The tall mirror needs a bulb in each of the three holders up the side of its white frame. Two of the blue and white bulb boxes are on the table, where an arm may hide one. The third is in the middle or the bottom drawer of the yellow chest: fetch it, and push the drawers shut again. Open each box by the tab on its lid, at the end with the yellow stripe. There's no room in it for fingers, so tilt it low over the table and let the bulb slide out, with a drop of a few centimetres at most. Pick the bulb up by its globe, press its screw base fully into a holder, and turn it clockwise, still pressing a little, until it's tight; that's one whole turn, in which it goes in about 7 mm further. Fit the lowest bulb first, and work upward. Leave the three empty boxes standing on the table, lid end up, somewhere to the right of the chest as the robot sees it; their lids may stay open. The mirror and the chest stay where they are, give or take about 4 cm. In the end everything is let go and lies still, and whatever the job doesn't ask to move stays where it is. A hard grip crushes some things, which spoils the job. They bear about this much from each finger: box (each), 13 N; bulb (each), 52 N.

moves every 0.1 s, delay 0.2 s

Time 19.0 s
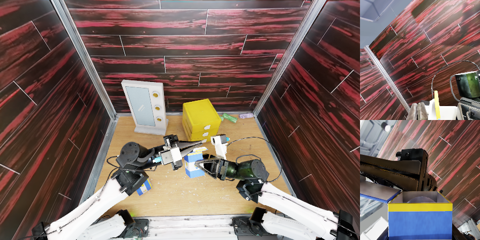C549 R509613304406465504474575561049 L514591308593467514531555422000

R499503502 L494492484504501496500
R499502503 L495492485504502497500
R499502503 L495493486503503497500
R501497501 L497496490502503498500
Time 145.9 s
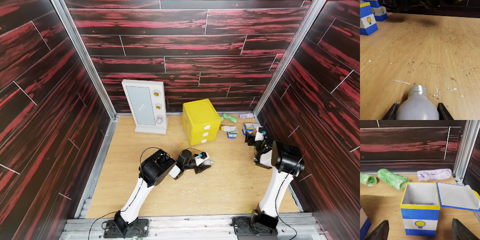C549 R622702401497516599600501503068 L545714350593529521522499402042

R485478482498497499500 L486458505502490503500
R478482486499496499500 L479462510502489503500
R472493487497496500500 L470475512501487505500
R463500484494495501500 L460481512500485507500
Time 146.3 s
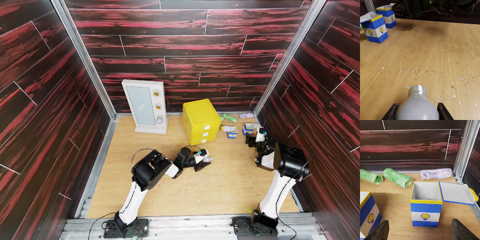C549 R620695397496516599600499504068 L543702352592528529529503404042

R470498488496496500500 L468483511500488505500
R473493489497497499500 L466479517502488504500
R474494488 L463479518503487504500
R468497486496499500500 L456479518503486505500
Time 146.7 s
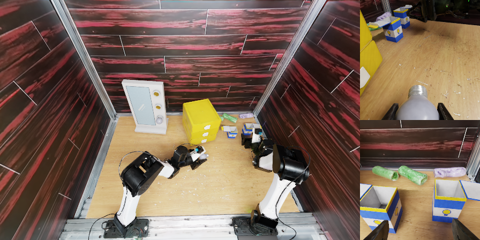C549 R610695393490519598599500510068 L535697354587531539540504408042

R473497489 L464481515503488504500
R475496489497499500500 L465479516504489504500
R475497487 L463481516504488505500
R469498485497500500500 L456480518504487505500
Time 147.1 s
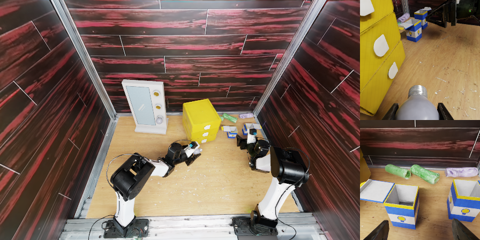C549 R600695390487522597599500513068 L524691360580532551551508415042

R474498488 L464482515504489504500
R476497488498500500500 L464481515505489504500
R477497486497501500500 L463483514504489504500
R471497484497500500500 L457480516505487505500
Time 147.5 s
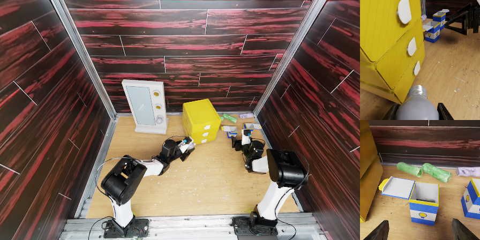C549 R591694388485524596599499515068 L516686365573532560560512421042

R476497487 L464481514504489504500
R477498487497501501500 L465480514505489504500
R477500485496502501500 L464481514505489504500
R471499482496501501500 L458478518506487504500
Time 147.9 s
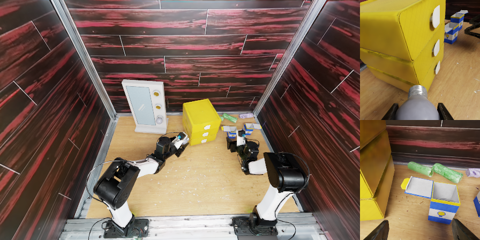C549 R582693385483525595598497518068 L506681370566531569568516428042

R478498485497501502500 L464480515505489503500
R481499485497501502500 L465478515506489503500
R480500485496502501500 L465476516506489503500
R473499482496501501500 L459471520507487502500
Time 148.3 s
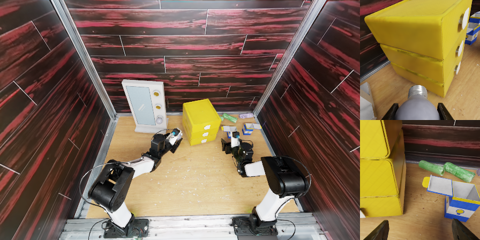C549 R573692381481527595598498520068 L497678376557529577575521437042

R478498485497501501500 L466471516507489502500
R481499485496501501500 L467468518509489501500
R481501484495502501500 L466466519510489502500
R475501481495501501500 L460463523511487502500
